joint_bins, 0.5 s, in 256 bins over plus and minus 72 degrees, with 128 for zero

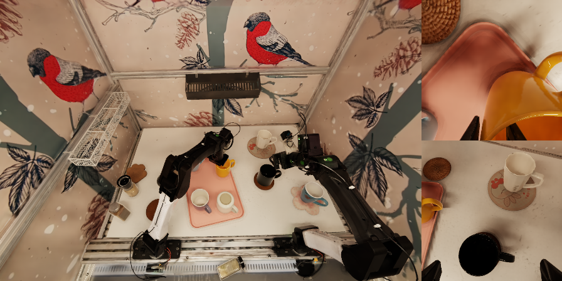R joints 6 65 64 -46 -7 -8, 317 -252 231, 64 19 -74, 28 -96 -1, 93. L joints -36 128 112 -64 -2 -3, 389 28 78, 15 -4 -99, -54 -84 -5, 26. Camera -124 59 873, 65 0 -76, -2 -100 -2

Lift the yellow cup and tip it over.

131 127 127 128 128 131 255 128 128 128 128 128 128 0
